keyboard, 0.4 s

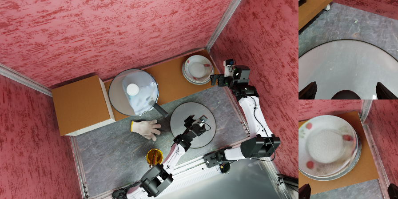R 418 849 374, -9 75 66, 99 0 13, 99. L 305 983 120, 58 56 59, 71 0 -71, 81. Camera 1064, -1 97 26, 100 1 0

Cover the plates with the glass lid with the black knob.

R> a2 f3 s8 q1 x1 L> a9 r42 s9
